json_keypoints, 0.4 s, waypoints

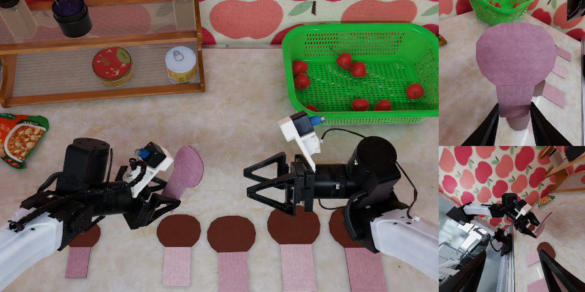R 269 -55 228, 0 100 -1, 70 -1 -72, 84. L 296 100 111, 30 -74 -60, -83 -51 21, 46. Camera 0 1 848, 48 0 -88, -1 -100 0
{"right": {"points": [268.7, -174.7, 228.4, 232.8, -54.4, 264.7, 305.1, -55.0, 190.4]}, "left": {"points": [260.0, 188.8, 183.2, 268.6, 82.9, 118.2, 323.9, 117.0, 104.0]}}

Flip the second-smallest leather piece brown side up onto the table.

{"right": {"points": [268.8, -174.7, 228.5, 232.8, -54.3, 264.6, 305.3, -55.0, 190.9]}, "left": {"points": [249.6, 137.5, 209.0, 236.4, 15.6, 221.0, 278.1, 20.3, 183.6]}}
